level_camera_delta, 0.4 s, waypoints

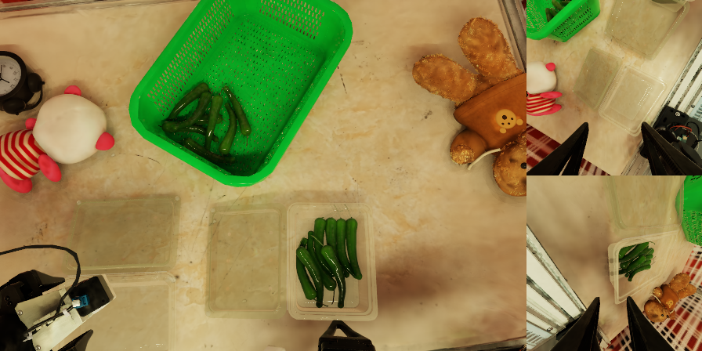R 104 657 -54, 6 85 52, 4 -53 85, 39. L -244 563 -12, 21 92 32, 50 18 -85, 72. Camera 749, 0 96 28, 100 0 0

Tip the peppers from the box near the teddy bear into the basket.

R514502508507500492499 L500500500500500500501
